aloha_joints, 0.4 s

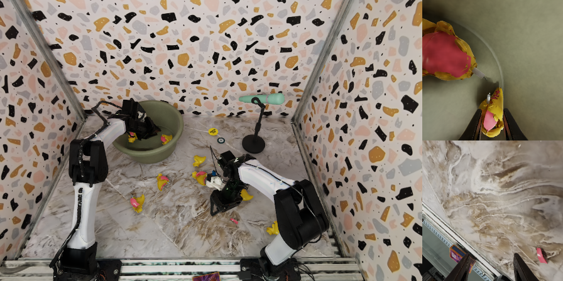R joints 27 90 58 -63 -27 -4, 179 -130 78, -27 37 -89, 43 -78 -46, 49. L joints -7 143 122 -35 29 -40, 588 155 64, 43 -54 -72, 24 -70 67, 24. Camera -161 -72 876, 65 -4 -76, -2 -100 3
[-0.121, 2.495, 2.124, -0.618, 0.506, -0.690, 0.26, 0.465, 1.576, 1.016, -1.105, -0.476, -0.072, 0.53]

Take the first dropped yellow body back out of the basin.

[-0.130, 2.585, 2.181, -0.567, 0.522, -0.732, 0.25, 0.465, 1.576, 1.016, -1.105, -0.476, -0.072, 0.54]
